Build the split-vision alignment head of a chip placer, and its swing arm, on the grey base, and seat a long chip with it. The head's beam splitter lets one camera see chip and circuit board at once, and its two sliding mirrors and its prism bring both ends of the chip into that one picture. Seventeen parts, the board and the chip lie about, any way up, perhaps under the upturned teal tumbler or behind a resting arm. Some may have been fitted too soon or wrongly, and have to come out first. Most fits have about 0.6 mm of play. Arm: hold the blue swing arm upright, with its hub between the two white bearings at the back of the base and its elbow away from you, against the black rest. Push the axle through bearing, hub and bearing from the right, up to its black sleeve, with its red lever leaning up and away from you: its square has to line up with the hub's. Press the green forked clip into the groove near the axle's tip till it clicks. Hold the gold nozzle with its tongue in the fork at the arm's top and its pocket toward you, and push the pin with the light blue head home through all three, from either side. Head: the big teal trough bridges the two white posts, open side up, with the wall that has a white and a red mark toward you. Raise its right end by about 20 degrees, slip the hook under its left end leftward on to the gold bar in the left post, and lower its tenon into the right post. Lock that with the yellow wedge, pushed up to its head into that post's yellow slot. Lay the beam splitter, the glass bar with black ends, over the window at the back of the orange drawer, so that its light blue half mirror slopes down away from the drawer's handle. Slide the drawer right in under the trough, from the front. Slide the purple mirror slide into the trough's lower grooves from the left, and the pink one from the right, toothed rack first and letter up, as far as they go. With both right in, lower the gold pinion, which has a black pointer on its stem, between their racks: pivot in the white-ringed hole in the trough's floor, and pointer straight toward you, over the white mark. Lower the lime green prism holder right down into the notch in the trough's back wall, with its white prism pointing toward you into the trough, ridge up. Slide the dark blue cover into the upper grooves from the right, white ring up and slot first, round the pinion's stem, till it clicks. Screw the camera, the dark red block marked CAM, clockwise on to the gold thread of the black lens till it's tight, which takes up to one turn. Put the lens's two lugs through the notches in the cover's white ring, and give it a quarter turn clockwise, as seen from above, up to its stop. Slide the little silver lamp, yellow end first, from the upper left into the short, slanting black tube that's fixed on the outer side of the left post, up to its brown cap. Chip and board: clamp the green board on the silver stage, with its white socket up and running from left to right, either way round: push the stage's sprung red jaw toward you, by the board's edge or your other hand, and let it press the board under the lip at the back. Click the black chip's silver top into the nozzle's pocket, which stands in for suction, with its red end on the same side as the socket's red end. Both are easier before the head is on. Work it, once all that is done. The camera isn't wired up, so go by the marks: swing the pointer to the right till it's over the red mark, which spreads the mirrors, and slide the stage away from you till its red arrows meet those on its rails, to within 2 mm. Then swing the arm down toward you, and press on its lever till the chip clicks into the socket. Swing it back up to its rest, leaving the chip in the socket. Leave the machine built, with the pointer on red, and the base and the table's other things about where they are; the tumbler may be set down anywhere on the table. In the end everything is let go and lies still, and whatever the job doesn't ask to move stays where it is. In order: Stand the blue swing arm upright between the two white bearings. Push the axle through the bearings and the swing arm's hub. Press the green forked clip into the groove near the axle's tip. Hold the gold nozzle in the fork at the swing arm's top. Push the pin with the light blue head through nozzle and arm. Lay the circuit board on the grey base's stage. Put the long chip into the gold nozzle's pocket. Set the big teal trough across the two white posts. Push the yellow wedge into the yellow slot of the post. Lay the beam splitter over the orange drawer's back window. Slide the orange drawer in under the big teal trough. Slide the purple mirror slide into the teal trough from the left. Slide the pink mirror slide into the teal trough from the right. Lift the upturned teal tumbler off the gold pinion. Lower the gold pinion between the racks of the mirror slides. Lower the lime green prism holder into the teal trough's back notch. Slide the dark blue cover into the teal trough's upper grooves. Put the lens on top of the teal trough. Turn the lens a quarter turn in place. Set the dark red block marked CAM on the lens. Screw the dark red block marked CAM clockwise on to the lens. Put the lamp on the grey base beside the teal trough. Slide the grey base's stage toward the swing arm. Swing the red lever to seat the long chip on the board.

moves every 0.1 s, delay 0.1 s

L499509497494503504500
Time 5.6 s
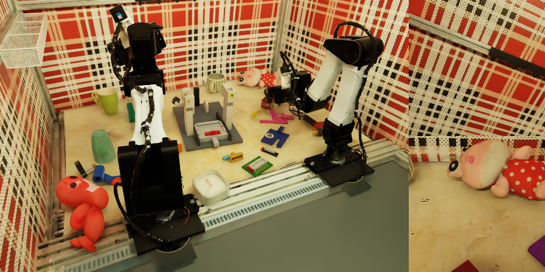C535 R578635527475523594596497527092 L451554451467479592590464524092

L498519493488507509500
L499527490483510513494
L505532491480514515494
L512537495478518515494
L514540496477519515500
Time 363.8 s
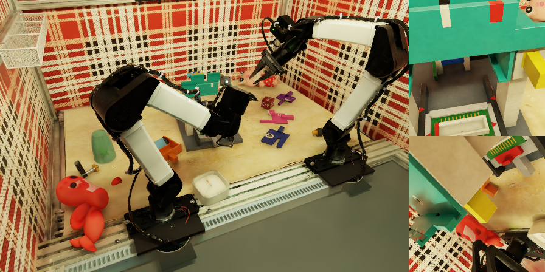C535 R542602476425565486562560450017 L512616454497529596600504503030

L471524492479513513500
L471524491478515513508
L471525491476518513508
L475522492479516511500
L476516491479518509507
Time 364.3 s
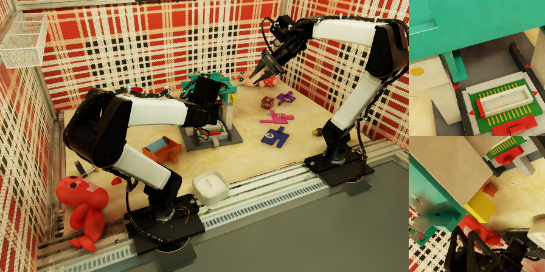C535 R542602476425565486562560450017 L494620454500549587599512493041

L478512491479520508507
L481507494482518507500
L480505493482520506508
L480505492480522506508
L481505493482519505500
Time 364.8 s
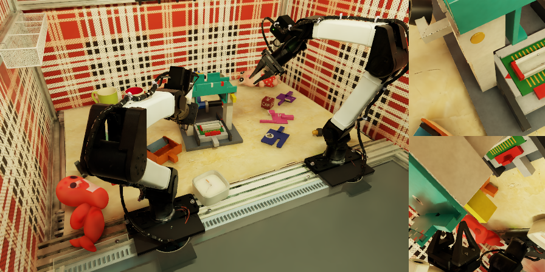C535 R542602476425565486562560450017 L482622453506564576597515479052

L481506493482520505507
L479510491480522504507
L481507492483519503500
L478508493483520503500
L478512492482521503500
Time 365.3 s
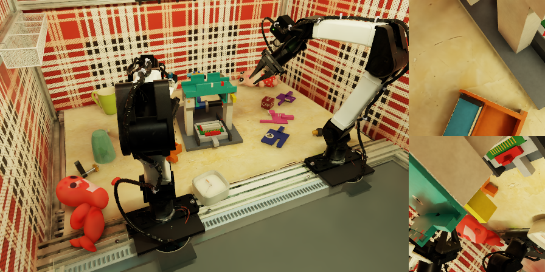C535 R542602476425565486562560450017 L468624453511580559592515464060

L481511493484518503500
L482518494483518503500
L488522493484518502500
L486524495484516502500
L492518495488512501500
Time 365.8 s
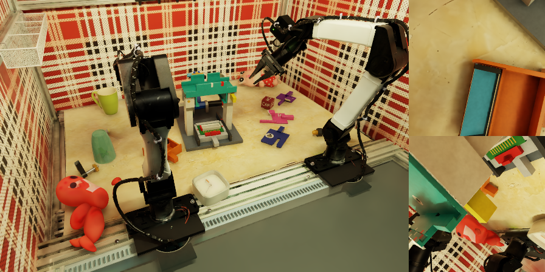C535 R542602476425565486562560450017 L457631453515591538583509445060

L497515496490511501500
L498513498491509501500
L497515499491508501500
L497516498491507501500
L498514497492506501500
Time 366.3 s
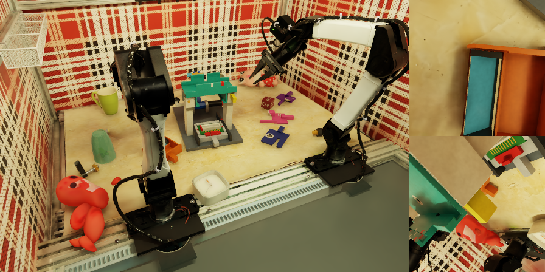C535 R542602476425565486562560450017 L455637452517594529577506437060

L498512498492506501500
L498511499492505501500
L498511499492505501500
L499510498493505501500
L501508497494504500500
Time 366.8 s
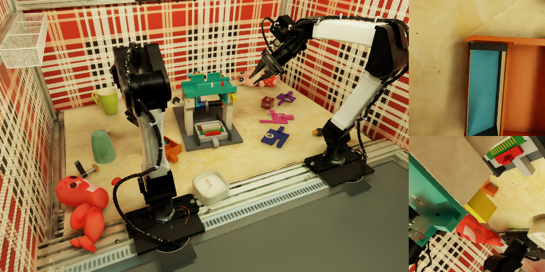C535 R542602476425565486562560450017 L454640453516596524575504434060

L502505497495503500500
L502504498495503499500
L502504498495503499500
L502504498495502499500
L503504497495502499500
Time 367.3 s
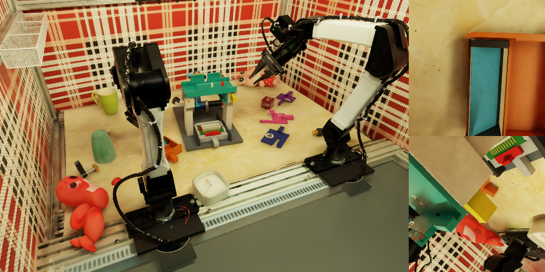C535 R542602476425565486562560450017 L453641453516596523574504433060

L502503497496502499500
L502502497497502499500
L502500498
hold
hold
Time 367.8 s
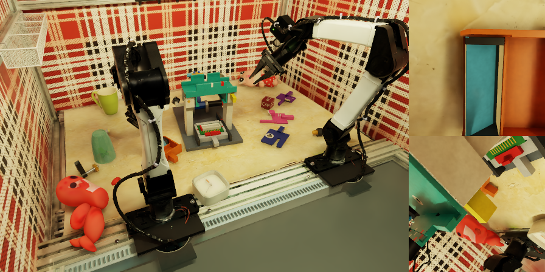C535 R542602476425565486562560450017 L454642452517597519573501432060

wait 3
L501507502
L503514503
L504522504
L505527503
L503522501
